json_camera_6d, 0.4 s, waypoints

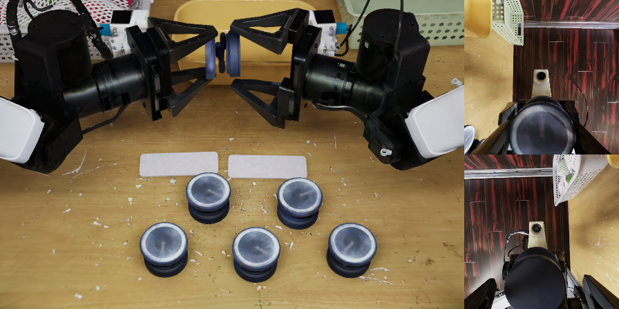R 12 -118 759, -92 -29 26, 1 65 76, 89. L -31 -122 757, 90 -32 30, 2 -65 -76, 61. Camera 726, 0 -63 -78
{"right": {"position": [0.012, -0.118, 0.759], "rotation": [0.386, -0.700, 0.601, 0.011, 0.655, 0.756], "gripper": 0.089}, "left": {"position": [-0.031, -0.122, 0.757], "rotation": [-0.439, -0.692, 0.573, 0.023, -0.647, -0.762], "gripper": 0.061}}

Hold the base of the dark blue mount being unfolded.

{"right": {"position": [0.006, -0.125, 0.758], "rotation": [0.414, -0.700, 0.582, 0.000, 0.639, 0.769], "gripper": 0.089}, "left": {"position": [-0.031, -0.122, 0.757], "rotation": [-0.439, -0.692, 0.573, 0.023, -0.647, -0.762], "gripper": 0.021}}
